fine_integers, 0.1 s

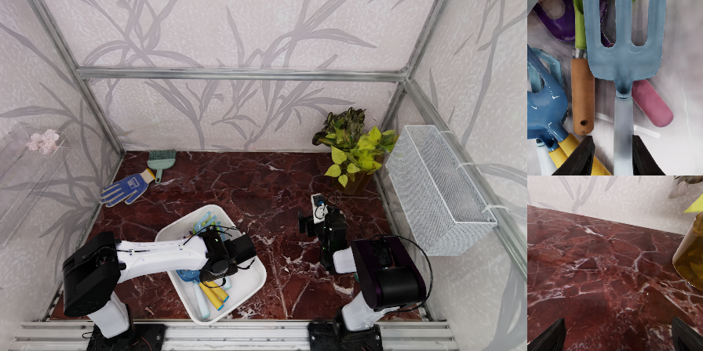R 377 -252 82, 92 16 -36, 21 -97 11, 94. L 184 63 52, 28 12 -95, 29 -96 -3, 35. Camera -135 -66 884, 64 -1 -77, 0 -100 1
37726,-25199,8197,-25379,-3611,-17650,9380,18396,6332,5209,-30006,-4389,-4557,3526

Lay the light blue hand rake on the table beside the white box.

37729,-25198,8201,-25378,-3611,-17652,9380,19246,5411,3470,-30271,-4815,-4707,3600
